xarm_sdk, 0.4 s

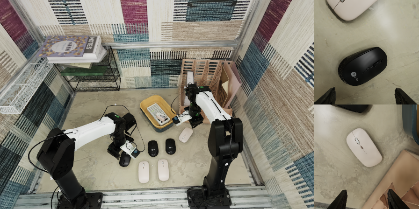R 348 -260 136, 0 0 -100, 95 30 0, 54. L 215 119 76, -18 1 -98, -80 57 16, 79. Camera -115 -65 875, 63 -1 -78, -3 -100 -1
right.set_servo_cartesian([348.5, -260.1, 136.0, -179.8, 0.1, 107.4])
right.set_gripper_position(493)
left.set_servo_cartesian([214.7, 118.8, 76.2, 170.9, -5.3, -124.7])
left.set_gripper_position(729)

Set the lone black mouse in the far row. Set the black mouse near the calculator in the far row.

right.set_servo_cartesian([347.6, -256.9, 135.9, -179.7, 0.1, 107.8])
right.set_gripper_position(520)
left.set_servo_cartesian([235.4, 172.0, 77.6, 172.4, -2.0, -110.0])
left.set_gripper_position(732)
